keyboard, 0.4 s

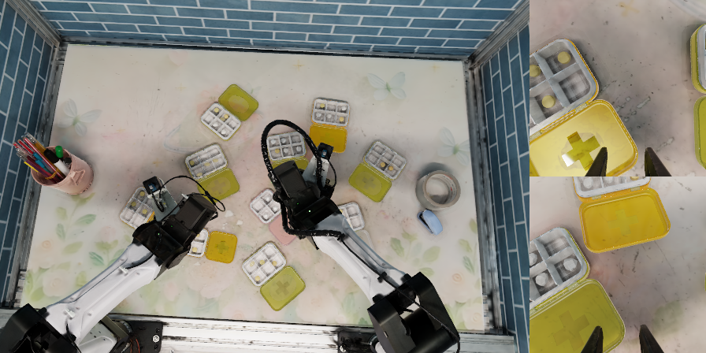R 116 895 211, 22 78 59, 93 1 -36, 27. L -214 902 127, -22 85 47, 89 -2 46, 28. Camera 948, 0 97 23, 100 0 0

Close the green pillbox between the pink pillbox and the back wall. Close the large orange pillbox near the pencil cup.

R> x1 L> d10 f1 s1 x1
